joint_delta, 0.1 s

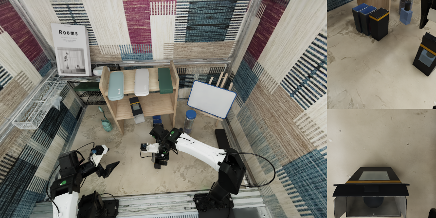R joints 50 94 78 -57 -10 -35, 217 -16 139, 4 33 -94, 100 -9 2, 92. L joints 17 34 37 -49 55 42, 196 217 210, 60 -67 -43, -75 -66 -1, 92. Camera -83 -31 900, 64 -4 -77, -6 -100 0

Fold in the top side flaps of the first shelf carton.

R502511483516501502501 L500500500500500500501
